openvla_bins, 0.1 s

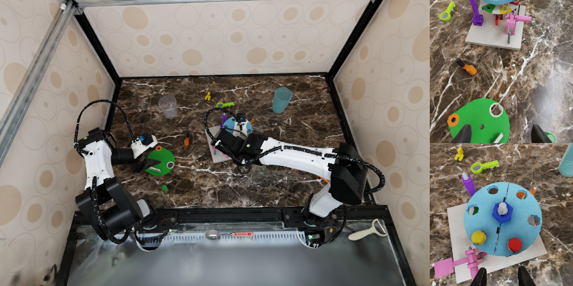R 90 -14 870, 5 -30 95, 100 3 -4, 32. L -225 47 839, 71 2 71, 40 82 -42, 57. Camera 923, -2 -47 -88

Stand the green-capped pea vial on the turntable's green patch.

139 128 127 132 120 116 105 129 138 127 123 117 133 141
